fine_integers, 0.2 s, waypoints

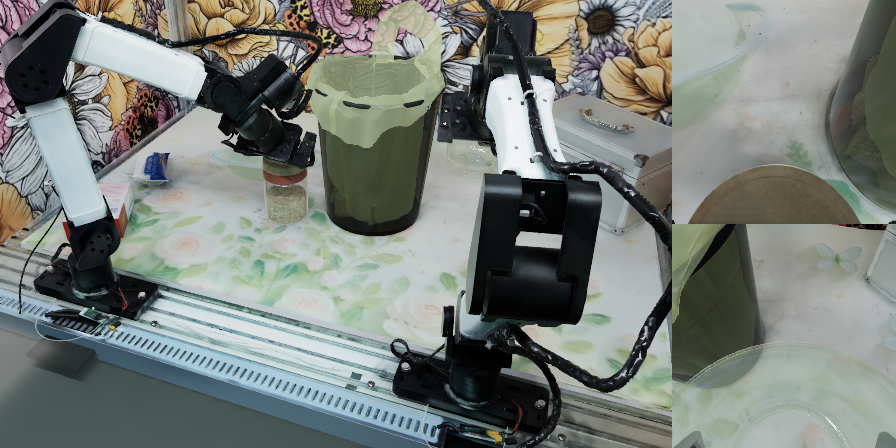R 268 -234 261, 74 25 -63, 28 -96 -5, 80. L 324 104 129, 68 -6 -73, -9 -100 -1, 94. Camera -580 -327 668, 77 29 -57, 35 -94 0
26785,-23386,26079,-26693,-3405,-12648,8021,32402,10448,12939,28960,-1418,11381,9378

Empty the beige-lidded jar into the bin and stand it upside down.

27388,-23292,24676,-26261,-3434,-13569,3936,31782,10522,14311,28950,-1358,11410,9480
